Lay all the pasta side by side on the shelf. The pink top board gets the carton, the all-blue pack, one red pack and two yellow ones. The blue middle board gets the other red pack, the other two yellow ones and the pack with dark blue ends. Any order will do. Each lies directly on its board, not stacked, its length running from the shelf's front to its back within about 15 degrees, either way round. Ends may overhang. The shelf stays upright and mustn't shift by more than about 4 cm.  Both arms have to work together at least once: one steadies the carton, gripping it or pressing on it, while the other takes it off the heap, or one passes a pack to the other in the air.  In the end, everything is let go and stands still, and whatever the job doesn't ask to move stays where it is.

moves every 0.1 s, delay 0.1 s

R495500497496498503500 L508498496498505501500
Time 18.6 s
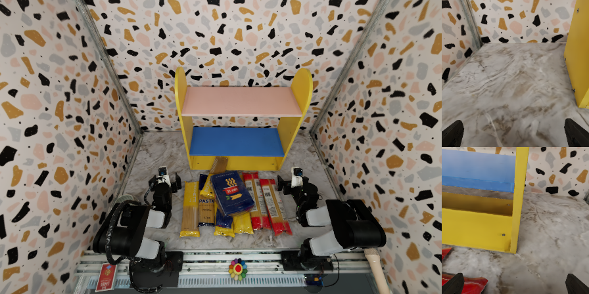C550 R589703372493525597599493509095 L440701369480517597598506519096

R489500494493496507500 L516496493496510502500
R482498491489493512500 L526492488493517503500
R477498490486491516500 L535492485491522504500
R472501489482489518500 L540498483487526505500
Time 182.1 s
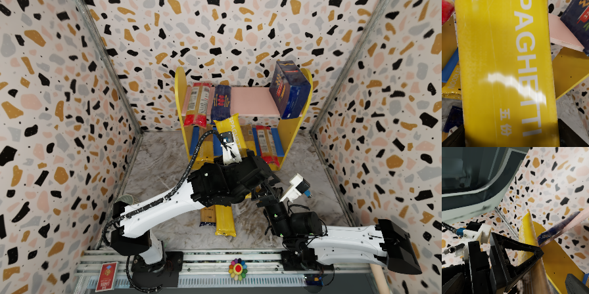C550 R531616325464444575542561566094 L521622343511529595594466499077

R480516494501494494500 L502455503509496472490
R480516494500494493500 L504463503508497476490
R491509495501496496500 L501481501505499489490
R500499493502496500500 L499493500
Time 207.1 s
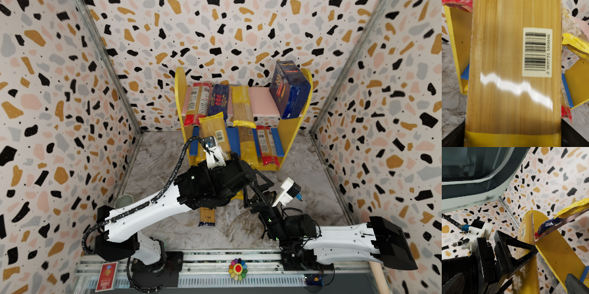C550 R525622323456447572545556569094 L511626343503530595593464508081

L512451500510499476490
L508452500510499478490
L506452499510498478490
L505451499510498479490
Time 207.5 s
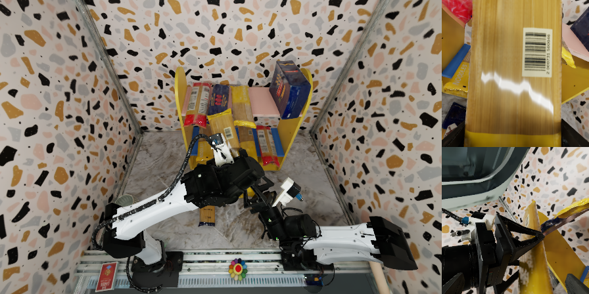C550 R525622323456447572545556569094 L517623344508528596590457505081

L504452499510498479490
L502453499509498480490
L500454499509498480490
L501453498509498480490
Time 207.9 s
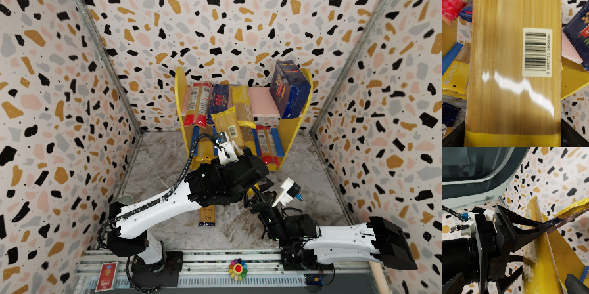C550 R525622323456447572545556569094 L521621344510527596589454504081

L500453498509498480490
L498454498509498481490
L495455498509497482490
L493456498508497483490
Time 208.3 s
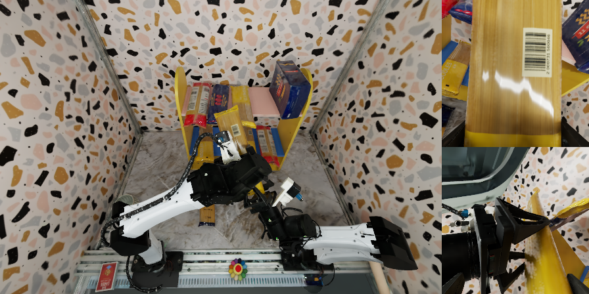C550 R525622323456447572545556569094 L523621344512527596587451503081

L492457498508497483490
L491457497508497483490
L490459497508497484490
L490461498508497485490
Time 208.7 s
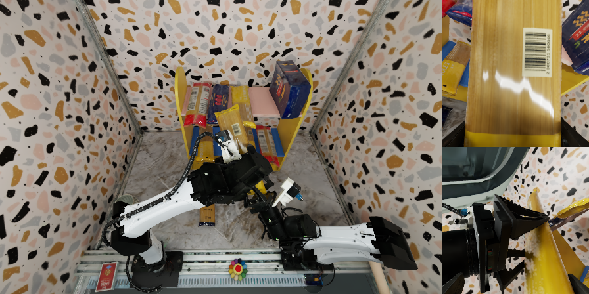C550 R525622323456447572545556569094 L524618344513525596586449502081

L490467499507496487490
L489475500506496491490
L491484500504497494490
L496493500502499497490
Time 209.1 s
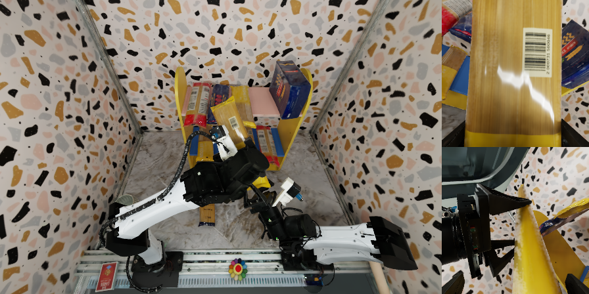C550 R525622323456447572545556569094 L521609344512518598579439501081

hold
L504506500
L506508500498501503490
L505508500498501503490
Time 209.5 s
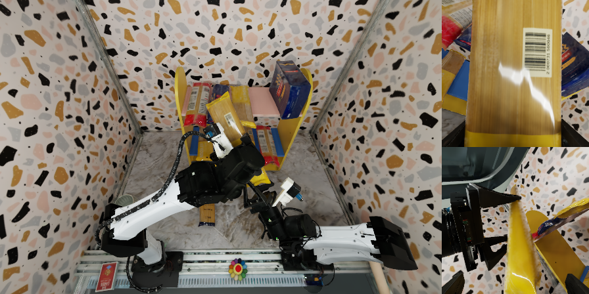C550 R525622323456447572545556569094 L520607344512516598578437501080

L505508500498501503490
L505508501498501503490
L505508501498501503490
L504506500
L503504500
hold
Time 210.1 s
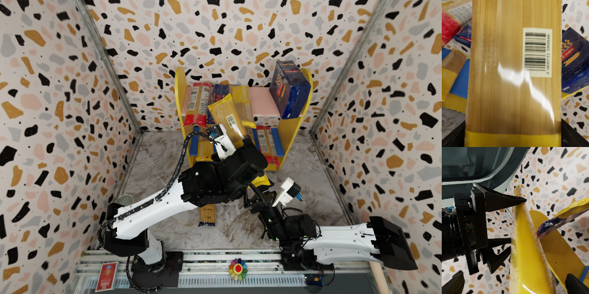C550 R525622323456447572545556569094 L521610344511518598580441502080

L500498499
L499497499
L499498500
hold
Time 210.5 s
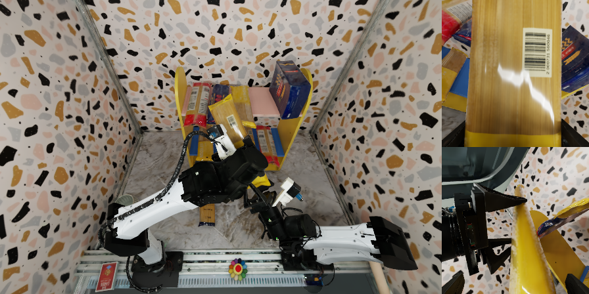C550 R525622323456447572545556569094 L521609344512518598580440501080

hold
hold
R497499507502500501500
R495498513504500503500
R495497511504499503460
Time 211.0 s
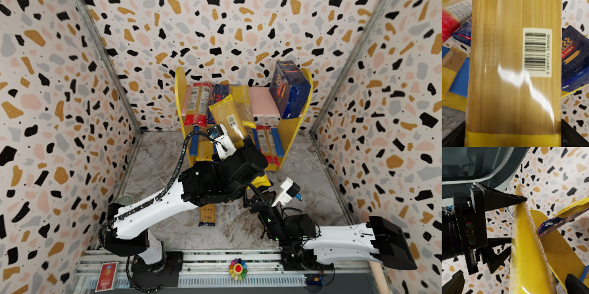C550 R524623325456447572547555569094 L522609344512518598580440501080

R499495505504498504460
R503491497503497505460
R504491497503497505460
R503493498502498504460
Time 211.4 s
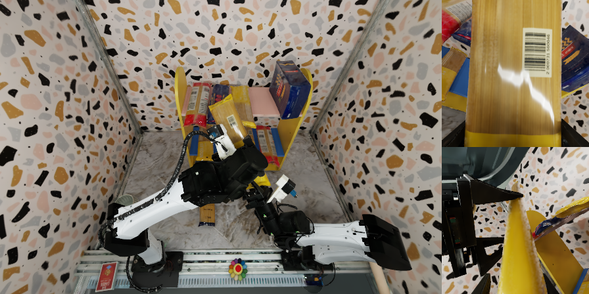C550 R523623326456446572547554570026 L522609344512518598580440501080

R503494498502498503474
R502495498502499502479
R502495498503500500481
R502496498503500500482
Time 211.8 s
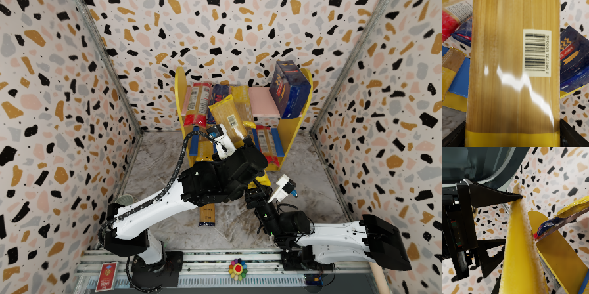C550 R523622326456445571544556570019 L522609344513518598579439501080

R502496498502500500482
R501497498 L499501500500500500516
R501497498 L500501500500500501516
R501497499 L500501500500500501514
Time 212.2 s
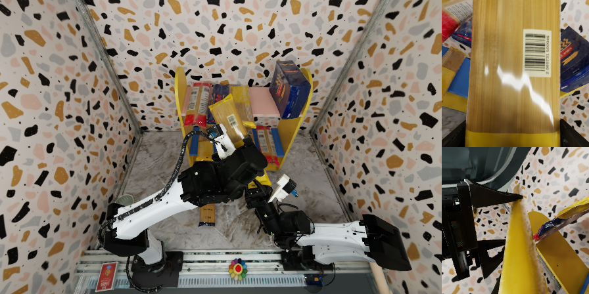C550 R523623326456445571545555570019 L521608344513517598578437501094

R502496498 L501506500
R503495498501499503490 L504510501499501504500
R504493497501498505490 L506512501498501505500
R504493497501498505490 L504508486498501505500
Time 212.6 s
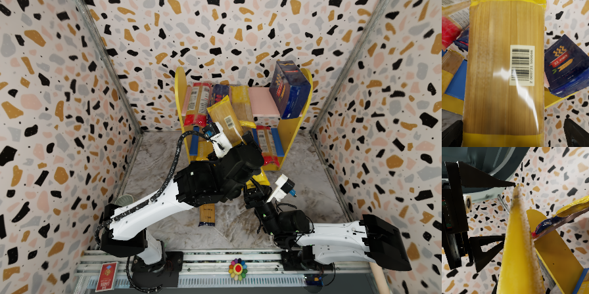C550 R522624327455446572547554570019 L520606344512515598576435501095

R504493497501498505490 L501505472498501505500
R508481504498499509490 L497507465497501505500
R511470511495500513490 L491512467496500506500
R515459520492502517490 L489516481497497507500
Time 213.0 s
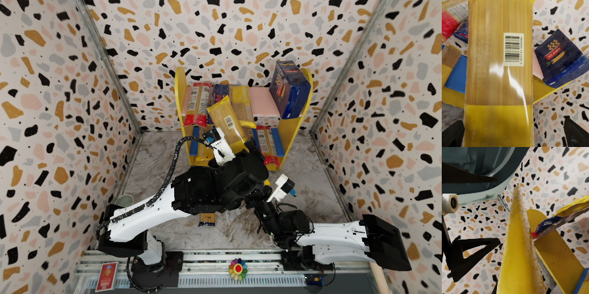C550 R522623328456447572546555569018 L521604334516516597576435498095

R519452526490503519490 L492515492498497508500
R521457525489504518490 L495512498499497507500
R521465529487505517490 L495524501496499508500
R518472532485505516490 L492538501493500510500
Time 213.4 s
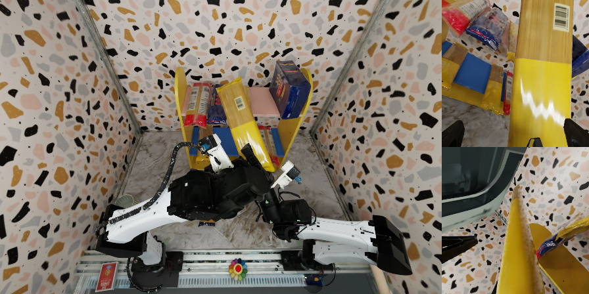C550 R526609335468445577537568564018 L519607332515518597577437500095

R514479531485505513490 L491544502492501511500
R513484531484504511490 L490548502490502511500
R510489532484504510490 L488548502489503510500
R508490534484504509490 L489553502487504511500
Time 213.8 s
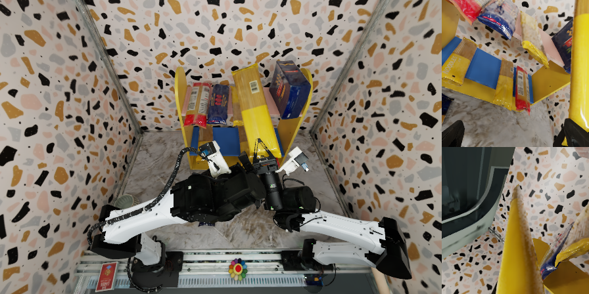C550 R531602344478452585531579552018 L514618333513525596582443504095

R507490525488503508490 L496546500489504510500
R508493525488503508490 L497544501489504509500
R509496527487504509490 L494545501489504508500
R511495532485505510490 L489551502488504510500
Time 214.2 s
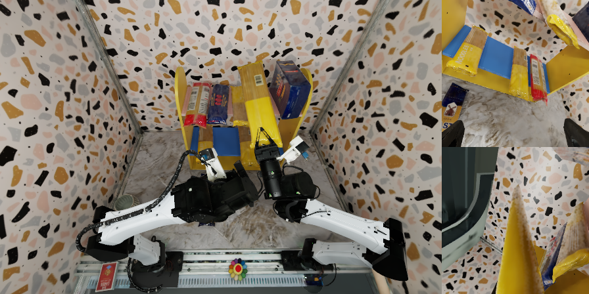C550 R533598352484460590526587543018 L512632333512536593587451507095

R510496525488505508490 L492539500490504508500
R511499524488505509490 L494539500490504508500
R512502526488505510490 L494542500489504508500
R514502531487507511490 L490552501487504510500
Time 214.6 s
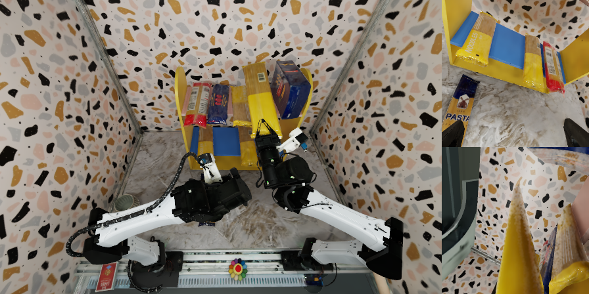C550 R535598361489470595521592532018 L509643334511544589590457510095

R514501524490506510490 L492541500489504508500
R514503523490507510490 L493540499489505508500
R515505524489507512490 L492542499489505508500
R517504530488508513490 L489550499488505510500
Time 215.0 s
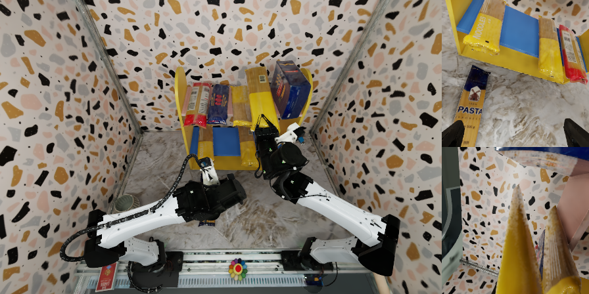C550 R536601370494480598516597520018 L506655335510553584593464511095

R518502522491508511490 L492540499490504509500
R517502517493507510490 L493540498489505508500
R515502513494507510490 L492542499489505508500
R514499515495507511490 L488552499487504510500
